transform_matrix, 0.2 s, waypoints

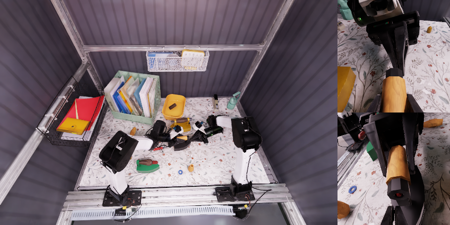R 300 -104 85, -23 92 -33, 95 13 -28, 0. L 301 -39 100, 12 -92 -37, -99 -13 2, 28. Camera -118 57 883, 63 -2 -78, -4 -100 0
right matrix: 0.212 0.951 -0.227 0.300 0.376 0.134 0.917 -0.104 0.902 -0.280 -0.329 0.085; gripper: 0.000
left matrix: 0.066 -0.991 0.116 0.301 -0.365 -0.132 -0.921 -0.039 0.929 0.018 -0.371 0.100; gripper: 0.028

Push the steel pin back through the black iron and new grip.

right matrix: 0.205 0.957 -0.203 0.308 0.331 0.127 0.935 -0.108 0.921 -0.259 -0.291 0.100; gripper: 0.001
left gripper: 0.017
